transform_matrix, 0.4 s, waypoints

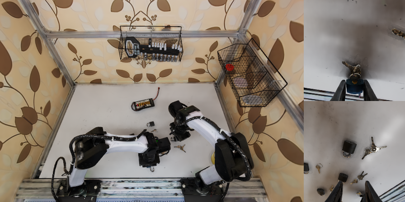R 231 -193 100, 6 9 -99, -89 -45 -9, 33. L 108 -39 22, -8 4 -100, 14 -99 -5, 24. Camera -156 -61 892, 63 0 -78, -1 -100 -1
right matrix: 0.460 -0.886 0.059 0.231 -0.887 -0.454 0.087 -0.193 -0.050 -0.092 -0.995 0.100; gripper: 0.033
left matrix: 0.987 0.141 -0.081 0.108 0.145 -0.989 0.042 -0.039 -0.074 -0.053 -0.996 0.022; gripper: 0.024

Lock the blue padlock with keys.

right matrix: 0.926 -0.213 0.312 0.277 -0.278 -0.944 0.179 -0.108 0.256 -0.253 -0.933 0.085; gripper: 0.032
left matrix: 0.897 0.392 -0.203 0.184 0.392 -0.919 -0.041 0.034 -0.203 -0.043 -0.978 0.071; gripper: 0.001
